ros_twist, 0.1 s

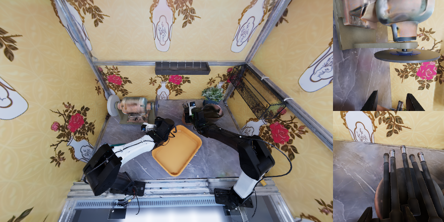R 479 -53 157, 84 23 -48, 27 -96 0, 36. L 379 162 184, 88 27 -39, 41 2 91, 32. Camera -45 74 796, 64 5 -77, 8 -100 0

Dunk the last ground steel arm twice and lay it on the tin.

right_twist: {linear: {x: 0.000, y: -0.001, z: 0.004}, angular: {x: 0.00, y: 0.00, z: 0.00}}
right_gripper: {position: 0.000}
left_twist: {linear: {x: 0.000, y: 0.000, z: 0.000}, angular: {x: 0.00, y: 0.00, z: 0.00}}
left_gripper: {position: 0.032}
